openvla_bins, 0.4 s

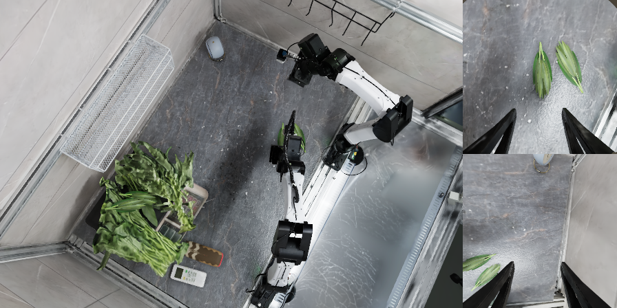R 233 -312 1198, -34 -14 93, 38 -92 0, 70. L 204 -10 1270, 3 -24 97, 100 8 -1, 69. Camera 1312, 0 -22 -98

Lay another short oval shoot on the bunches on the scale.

128 128 128 128 128 128 186 128 129 129 126 128 128 186
